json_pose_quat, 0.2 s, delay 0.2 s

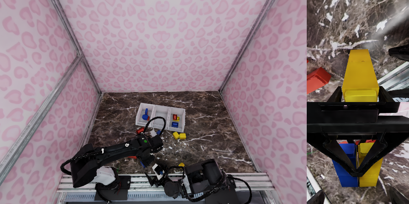R 69 78 38, 69 69 -21, 71 -71 -1, 89. L 107 114 67, -1 1 -100, -71 -70 0, 49. Camera -116 58 889, 64 1 -77, -1 -100 -1
{"right": {"position": [0.069, 0.078, 0.038], "rotation": [0.245, -0.719, -0.296, -0.579], "gripper": 0.089}, "left": {"position": [0.107, 0.114, 0.067], "rotation": [0.001, -0.923, 0.385, 0.008], "gripper": 0.049}}

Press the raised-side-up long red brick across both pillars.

{"right": {"position": [0.069, 0.077, 0.038], "rotation": [0.240, -0.719, -0.297, -0.581], "gripper": 0.091}, "left": {"position": [0.107, 0.113, 0.081], "rotation": [-0.002, -0.923, 0.385, 0.004]}}
